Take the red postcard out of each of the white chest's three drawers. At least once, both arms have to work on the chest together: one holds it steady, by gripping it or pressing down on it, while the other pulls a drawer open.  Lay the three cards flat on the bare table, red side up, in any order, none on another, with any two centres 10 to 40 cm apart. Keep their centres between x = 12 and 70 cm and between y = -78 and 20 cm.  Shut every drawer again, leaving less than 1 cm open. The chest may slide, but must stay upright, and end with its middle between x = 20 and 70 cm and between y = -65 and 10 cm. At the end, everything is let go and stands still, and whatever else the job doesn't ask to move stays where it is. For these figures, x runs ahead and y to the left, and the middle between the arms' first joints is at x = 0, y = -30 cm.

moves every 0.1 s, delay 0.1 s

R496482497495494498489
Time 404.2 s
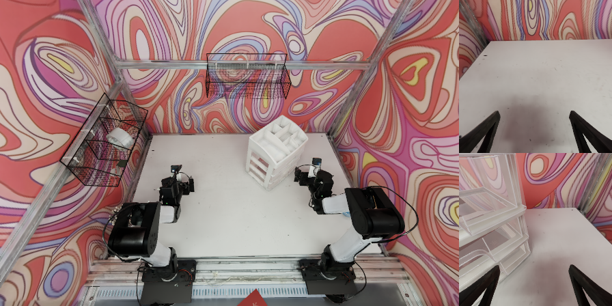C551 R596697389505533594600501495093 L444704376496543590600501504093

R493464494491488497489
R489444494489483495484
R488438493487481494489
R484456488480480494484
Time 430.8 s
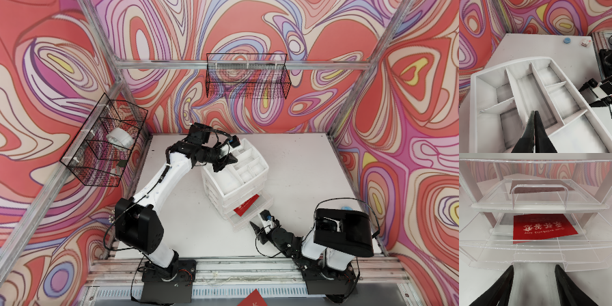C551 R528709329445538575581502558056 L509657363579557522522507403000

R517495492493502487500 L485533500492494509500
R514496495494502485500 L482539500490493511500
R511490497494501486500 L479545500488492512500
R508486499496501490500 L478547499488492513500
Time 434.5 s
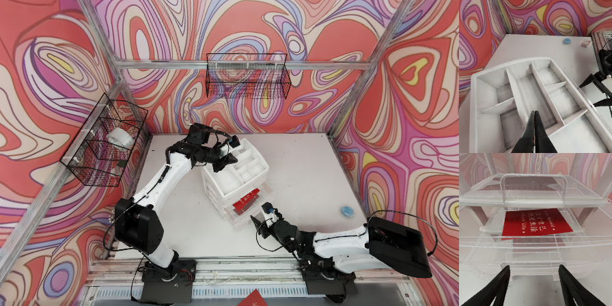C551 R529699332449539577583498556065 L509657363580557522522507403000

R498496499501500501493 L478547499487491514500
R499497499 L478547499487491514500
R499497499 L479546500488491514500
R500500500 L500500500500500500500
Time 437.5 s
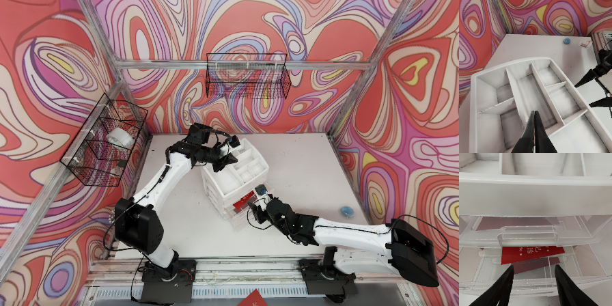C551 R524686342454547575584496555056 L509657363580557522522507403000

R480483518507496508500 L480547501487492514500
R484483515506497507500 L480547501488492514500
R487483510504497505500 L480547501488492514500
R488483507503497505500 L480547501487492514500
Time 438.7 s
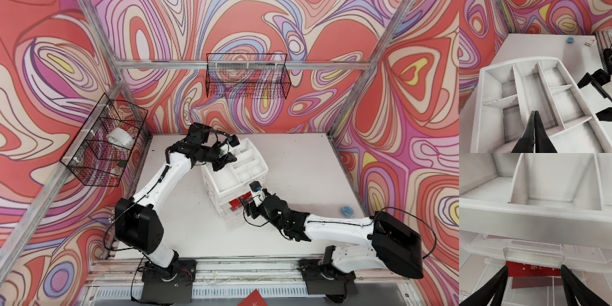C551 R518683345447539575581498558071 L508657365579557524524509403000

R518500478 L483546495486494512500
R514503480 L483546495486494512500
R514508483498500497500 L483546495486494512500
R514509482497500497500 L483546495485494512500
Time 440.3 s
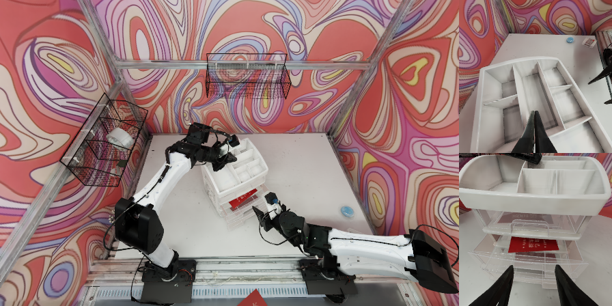C551 R528680333448536578583499556056 L508657365579557524524509403000

R502507495498498498500 L483546495485494512500
R502506496 L483546495486494512500
R501504497 L483546495486494512500
R499502498 L483546495485494512500
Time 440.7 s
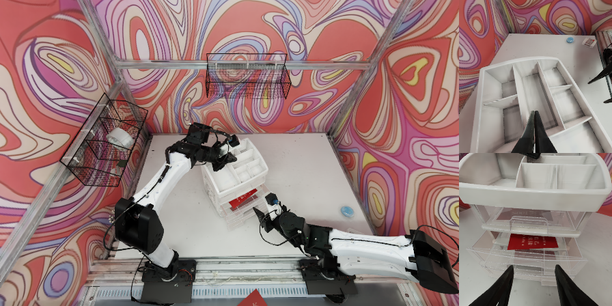C551 R529681332449537577583498556056 L508657365579557524524509403000

R498501498 L483546495485494512500
R498501499 L483546495486494512500
L483546495486494512500
L483546495485494512500
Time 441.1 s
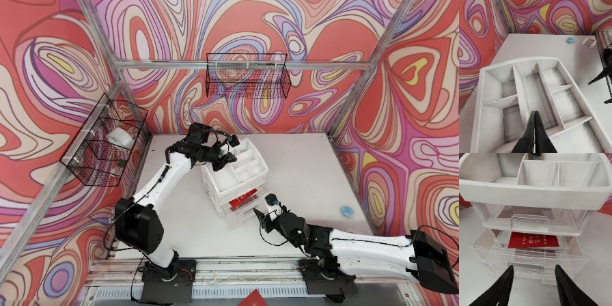C551 R529682332448538576582498557056 L508657365579557524524509403000

L483546495486494512500
L483546495486494512500
L483546495486494512500
R491499510498505498494 L483546495485494512500
R481498519495509497494 L483546495486494512500
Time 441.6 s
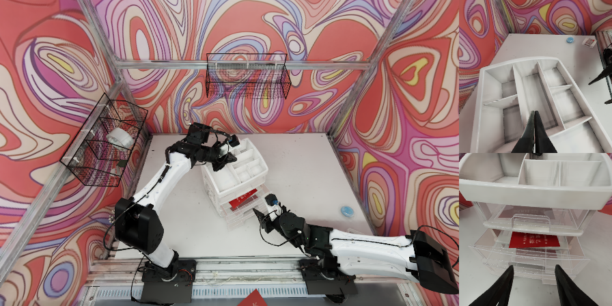C551 R529682332448538576582498557055 L508657365579557524524509403000

R471488527497510500492 L483546495486494512500
R468478531500509503494 L483546495485494512500
R478476525502508505500 L483546495485494512500
R483480527506506507500 L483546495486494512500
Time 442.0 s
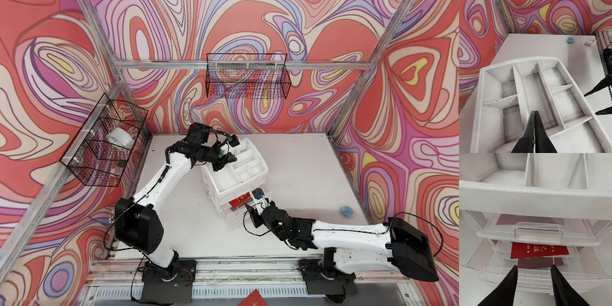C551 R519683337453544576585497553046 L508657365579557524524509403000

R485486529510504508500 L483546495486494512500
R489494529508503505500 L483546495485494512500
R491497525505502502500 L483546495485494512500
R493495518503501501500 L483546495486494512500
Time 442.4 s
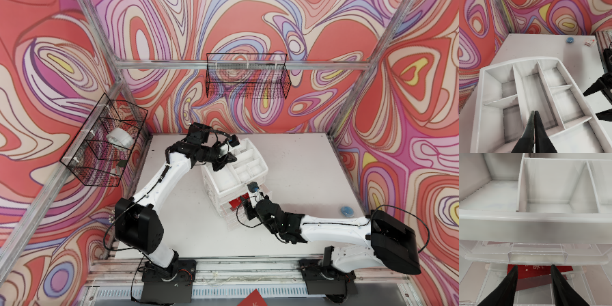C551 R516683345455540580587498549045 L508657365579557524524509403000

R492491514502500502500 L483546495486494512500
R492488511503500503511 L483546495485494512500
R493488510503500502511 L483546494485494512500
R495489510503501502521 L484546493485494512500
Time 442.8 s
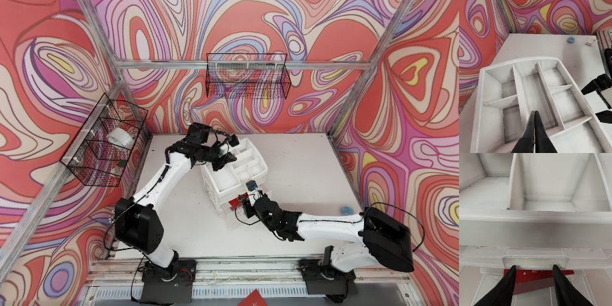C551 R515684347455541580587498550053 L508657365578557525524509403000

R497489509503502502516 L484546493485494512500
R498490507502502502508 L484546492485494512500
R497490504 L485546492485494512500
R502491499502502501500 L485546492485494512500
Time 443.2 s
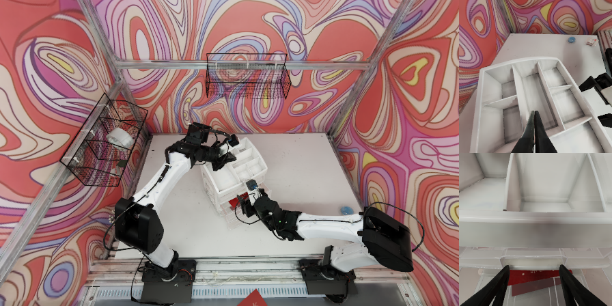C551 R515684347456540581587497549067 L508657366578557525524510403000

R506492494 L485546492485494512500
R514493484502503500500 L485546492485495512500
R520494476501503500500 L485546492485495512500
R519497478500503500500 L485546492485494512500
R520501483500504499500 L485546492485494512500
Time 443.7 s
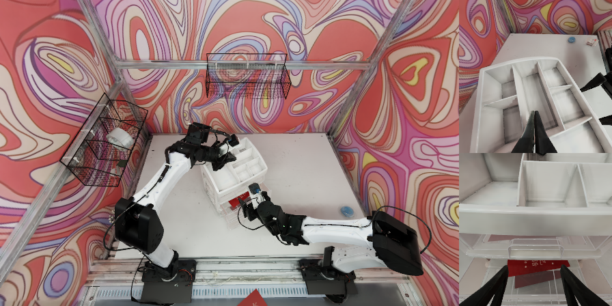C551 R517682342455538581587498549071 L508657366578557525524510403000

R518504485500505498500 L485546492485494512500
R518505484500504497500 L485546492485495512500
R516502486500503498500 L485546492485495512500
R516502490500504498500 L485546492485494512500
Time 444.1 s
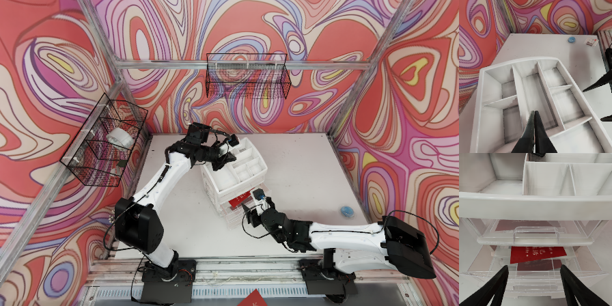C551 R520682337456538581587498549071 L508657366578557525524510403000

R513503491500503498500 L485546492485494512500
R511503491 L485546492485494512500
R511502492500502499500 L485546492485495512500
R510501492 L485546492485495512500
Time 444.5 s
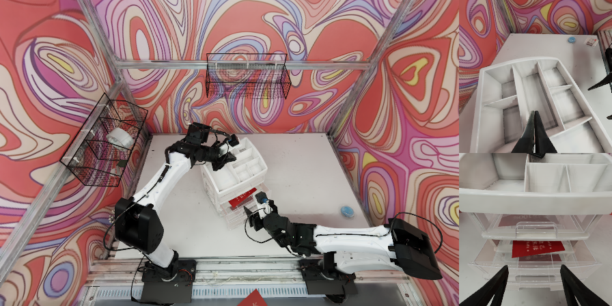C551 R522681334455538581587498549071 L508657366578557525524510403000

R509501495500501500485 L485546492485494512500
R507501497501501499485 L485546492485494512500
R507502499501501499492 L485546492485494512500
R506502499 L485546492485495512500
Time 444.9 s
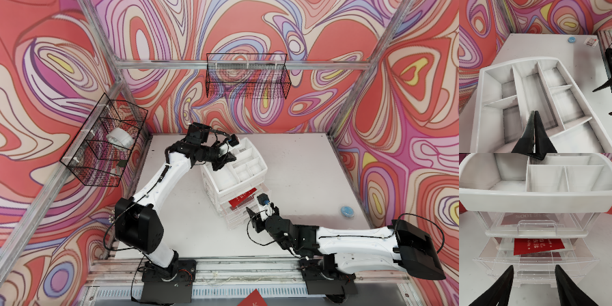C551 R523681332455538581587499549056 L508657366578557525524510403000

R505501499 L485546492485495512500
R504500500 L485546492485494512500
R504499500 L485546492485494512500
R503500500 L485546492485494512500
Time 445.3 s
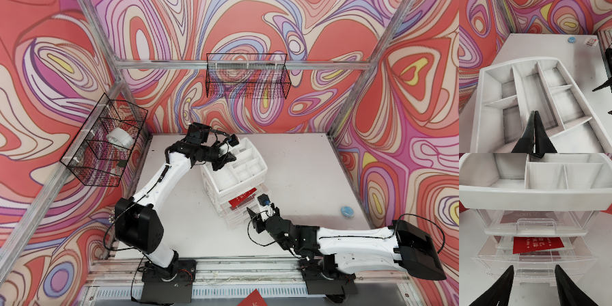C551 R523681332455538581587498549056 L508657366578557525524510403000

L485546492485495512500
L485546492485495512500
L485546492485494512500
L485546492485494512500
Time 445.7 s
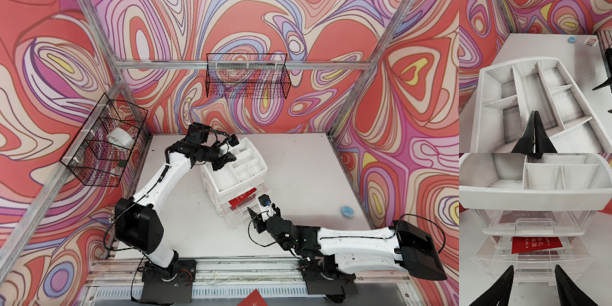C551 R524681332456537582587498548056 L508657366578557525524510403000

R492501509494498496500 L485546492485494512500
R483502518488496493500 L485546492485495512500
R477494527492497496500 L485546492485495512500
R475489527497497501500 L485546492485494512500
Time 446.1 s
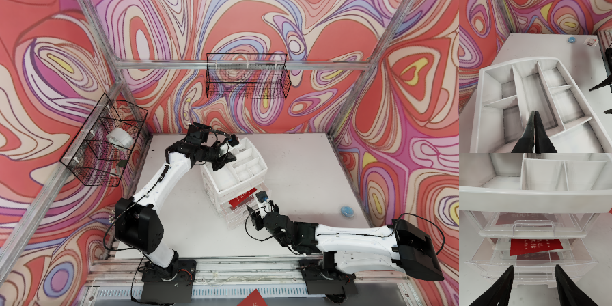C551 R522681336457542580588498548056 L508657366578557525524510403000

R479491521501497503500 L485546492485494512500
R481493521505497505500 L485546492485494512500
R482491522508498507500 L485546492485495512500
R484490519508498508500 L485546492485495512500
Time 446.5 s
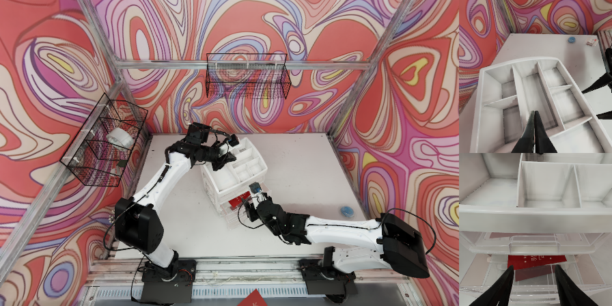C551 R518681343457542580588497548056 L508657366578557525524510403000

R487495514505498505500 L485546492485494512500
R491499511502498503500 L485546492485494512500
R493504509500498501500 L485546492485494512500
R494506509498499499500 L485546492485495512500
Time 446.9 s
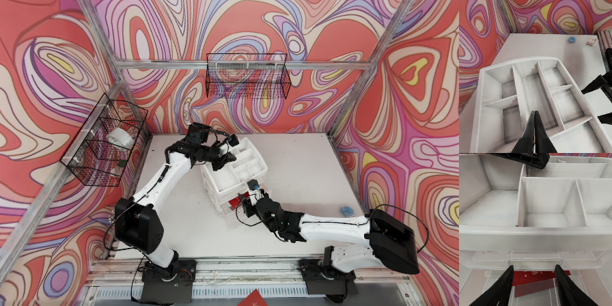C551 R515680346456536582588498548056 L508657366578557525524510403000

R494504507 L485546492485495512500
R493502507 L485546492485494512500
R492499509 L485546492485494512500
R492498509 L485546492485494512500
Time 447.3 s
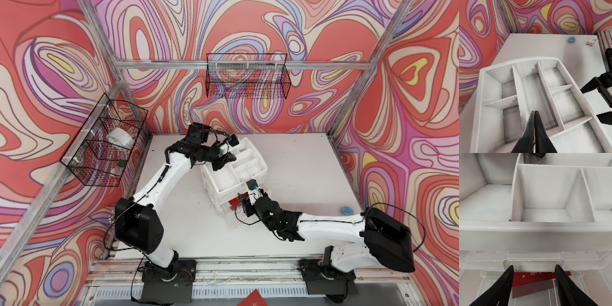C551 R515682348457538582588497548056 L508657366578557525524510403000

R492497509 L485546492485495512500
R493496507500499501517 L485546492485495512500
R493496506500499502517 L485546492485494512500
R493496505500499502509 L485546492485494512500
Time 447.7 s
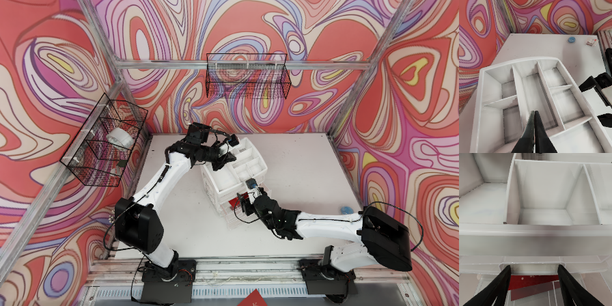C551 R515683349457538582588497548065 L508657366578557525524510403000

R494496506500499501506 L485546492485494512500
R494496506500499501506 L485546492485495512500
R494496505500499501506 L485546492485495512500
R495496504500499501506 L486546490484495512500
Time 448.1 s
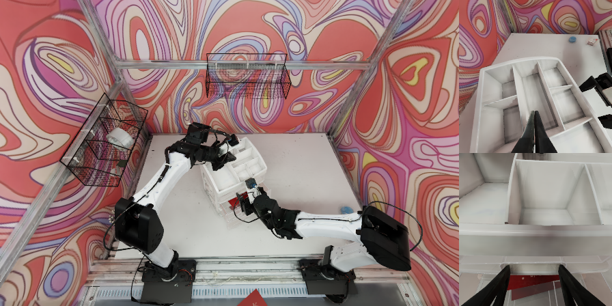C551 R514683349457539581588497548066 L508657366578557526525510404000

R497496503500499502506 L487545489484495512500
R497496502500499502506 L487545488484496511500
R497496502500499501506 L487546488484496511500
R499494500501500502492 L487545489484496511500
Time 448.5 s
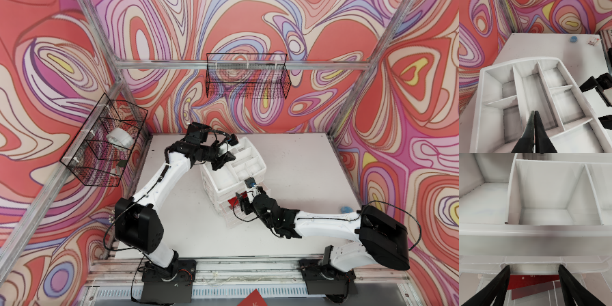C551 R514683349457539581588497548066 L507657367578557527525510404000

R500491498501500502492 L487546488484496511500
R500491498501500501491 L487546488484496511500
R500492497 L487545488484496511500
R499494499 L487546488484496511500
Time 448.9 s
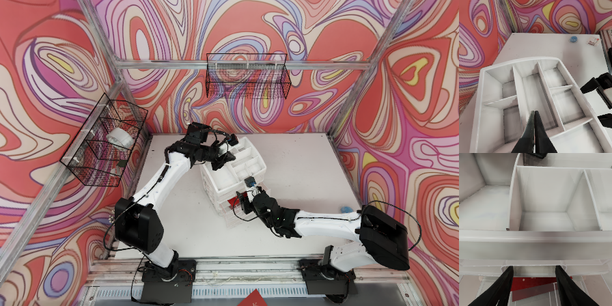C551 R514682350456538581588498548057 L507657367578557527525510404000

R500500500 L487545488484496511500
R500500500 L487546488484496511500
L487545488484496511500
L487545488484496511500
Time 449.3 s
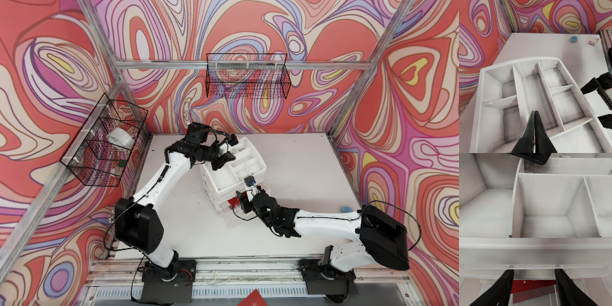C551 R513681350456538582588498548056 L507657367578557527525510404000

L487546488484496511500
L487546488484496511500
R500500500500500501510 L488546488484496511500
R500499500500500501510 L487545488484496511500
R500500500500500501511 L487545488484496511500
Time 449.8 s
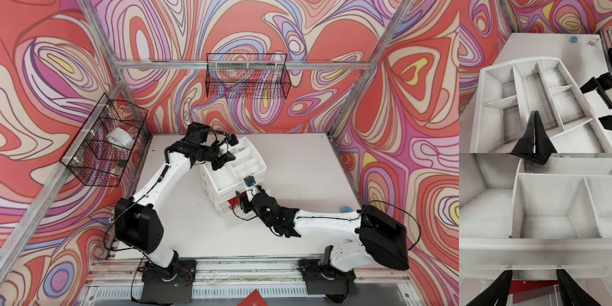C551 R513681350456538582588498548062 L507657367578557527526510404000

R499499499500499501507 L487545488484496511500
R499499499500499501507 L487545488484496511500
R499499499500499501507 L487545488484496511500
R499499499500499501507 L487546488484496511500
R500499498500499501507 L488545488484496511500
R501499498500500501507 L488545488484496511500
R504499492500500501507 L487545488484496511500
R507499487500500501507 L487545488484496511500
R514499477500500501507 L487546488484496511500
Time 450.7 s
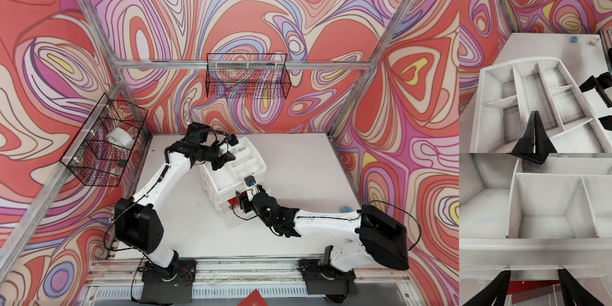C551 R514681350457538582588498548064 L507657367578557527526510404000

R517500470500500501507 L487545488484496511500
R515500474500500501507 L488546488484496511500
R512499478500501501507 L487545488484496511500
R511499480500501500506 L487545488484496511500
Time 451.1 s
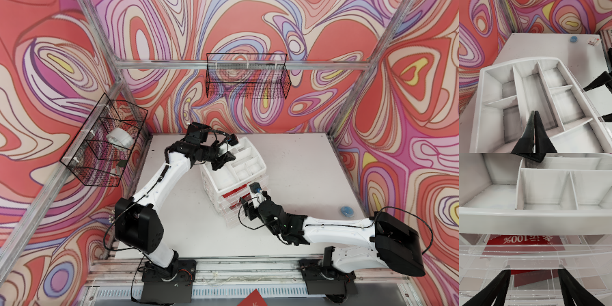C551 R518681343456537582587498549065 L507657367578557527526510404000

R511499480500501500506 L487546488484496511500
R510499482500501501506 L487546489484496511500
R508499485500501501507 L487545489484496511500
R506499489500500501506 L488545488484496511500
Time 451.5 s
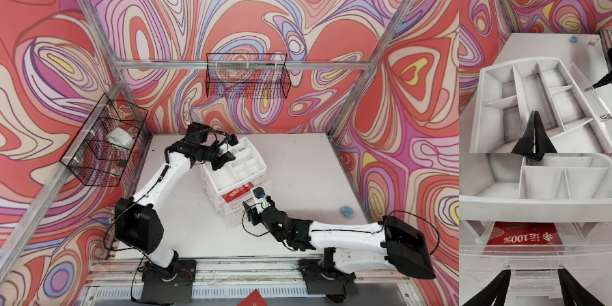C551 R520681338456537582588498548065 L507657367578557527525510404000

R506499489500500501506 L488545489484496511500
R506499489500500501506 L487545489484496511500
R507499488500500501506 L488545489484496511500
R506499488500500501506 L488545489484496511500
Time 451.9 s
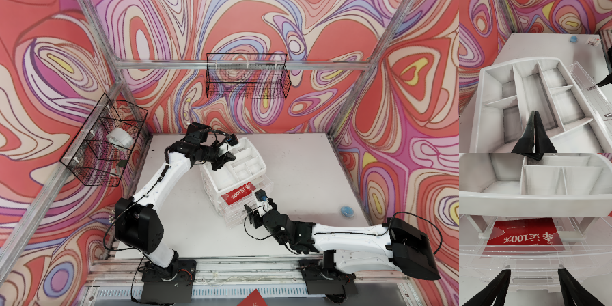C551 R522681336456537582588498548065 L507657367578557527525510404000

R505499491500500501491 L487545489484496511500
R503499494500501501491 L487545489484496511500
R503499496500501500493 L488545489484496511500
R504501498 L488545489484496511500
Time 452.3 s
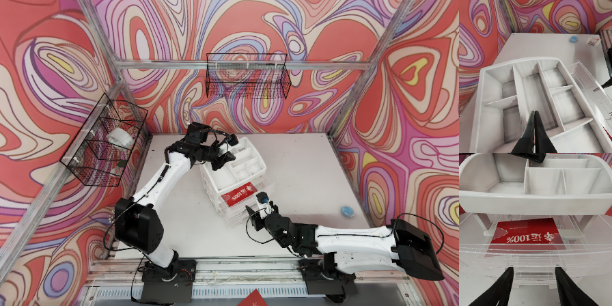C551 R522680334455537581587498549057 L507657367578557527525510404000

R505501499 L487545489484496511500
R500500500500500500500 L487545489484496511500
R500500500 L487545489484496511500
L488545489484496511500
